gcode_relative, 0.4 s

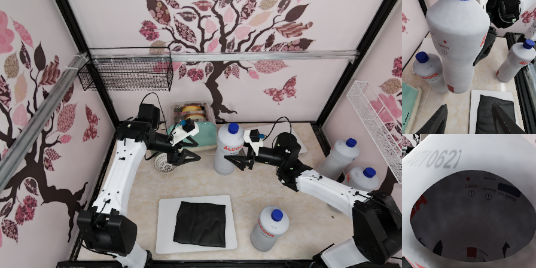R 338 -5 306, 29 96 -2, 95 -29 7, 77. L 302 116 340, 11 -86 -50, -99 -14 3, 54. Camera -128 87 918, 66 1 -75, -1 -100 -2

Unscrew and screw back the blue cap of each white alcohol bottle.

T1 G91 G1 X-9.2 Y-41.4 Z-30.5 A-1.0 B2.3 C4.1 S36.3
T2 G91 G1 X0.2 Y-52.3 Z13.8 A0.2 B0.0 C-2.1 S54.4
